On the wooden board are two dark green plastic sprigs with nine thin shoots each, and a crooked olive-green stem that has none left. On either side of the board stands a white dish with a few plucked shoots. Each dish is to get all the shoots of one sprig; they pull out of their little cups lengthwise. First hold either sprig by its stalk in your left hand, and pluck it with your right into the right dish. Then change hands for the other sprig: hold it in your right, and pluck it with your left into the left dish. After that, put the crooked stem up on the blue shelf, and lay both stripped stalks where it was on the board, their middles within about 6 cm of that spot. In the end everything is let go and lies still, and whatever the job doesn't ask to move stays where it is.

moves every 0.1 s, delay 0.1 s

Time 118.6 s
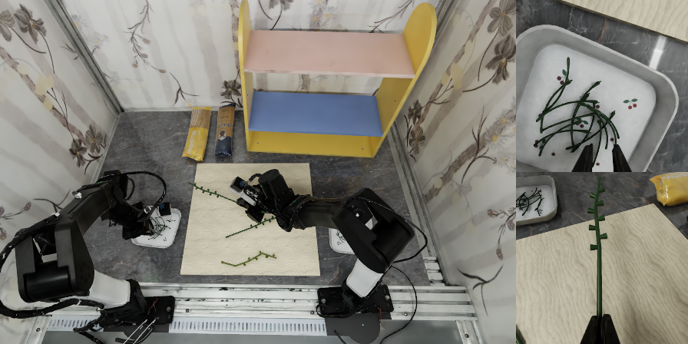C558 R479706353427559535539495592003 L408710333526597501526494404017

R504529492498495499497 L510436496504498500510
R498519490499495500497 L515442498507498500510
R498514490499496500497 L518456500509499499513
R500514489498496499497 L518465503511499499508
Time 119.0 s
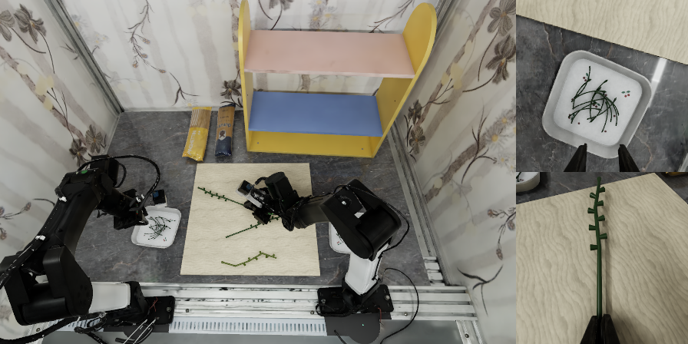C558 R482715354427560533539496592003 L411690335525596510525504403029

R502513488497496498521 L509491503505499500505
R502513488496496498521 L501511503501500500500
R502505488496496498516 L498514503
R502498488496496497500 L499511503
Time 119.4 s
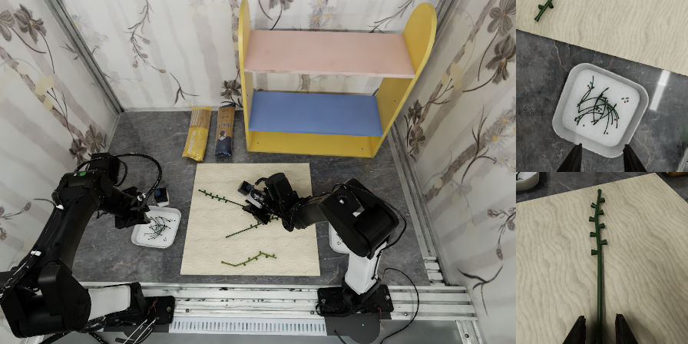C558 R482715354427560533538496592023 L413689335525596513525506403034

R501490488496497497500 L499503504
R499480490496497498500 L499500504
R496470486498500499500 L499500503
R494468478498503498500 L499500503
